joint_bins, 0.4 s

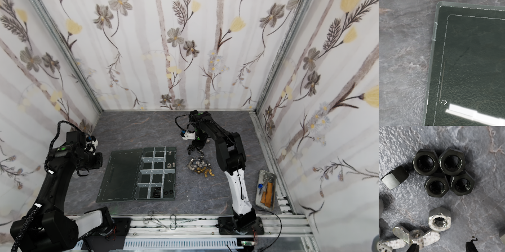R joints 23 129 109 -71 0 -45, 401 -135 58, 0 -1 -100, 92 -39 0, 37. L joints 16 67 59 -64 3 5, 238 365 162, 32 5 -95, 16 -99 0, 20. Camera -130 -74 887, 64 0 -77, -1 -100 0

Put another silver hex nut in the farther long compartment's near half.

128 131 121 139 127 130 103 128 128 128 128 128 128 54
